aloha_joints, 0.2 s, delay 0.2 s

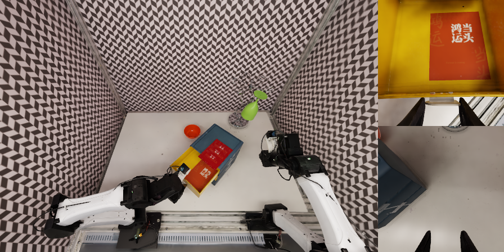R joints 5 53 60 -62 -1 0, 234 -284 232, 56 6 -83, 9 -100 -1, 30. L joints -75 47 47 -52 -21 -23, 120 101 202, 49 -47 -74, -70 -72 -1, 38. Camera -113 55 889, 63 2 -78, 1 -100 -2
[-1.317, 0.822, 0.824, -0.904, -0.375, -0.399, 0.41, 0.090, 0.922, 1.051, -1.090, -0.009, 0.004, 0.32]

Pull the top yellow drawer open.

[-1.348, 0.845, 0.889, -1.086, -0.342, -0.490, 0.36, 0.090, 0.922, 1.051, -1.090, -0.009, 0.004, 0.32]
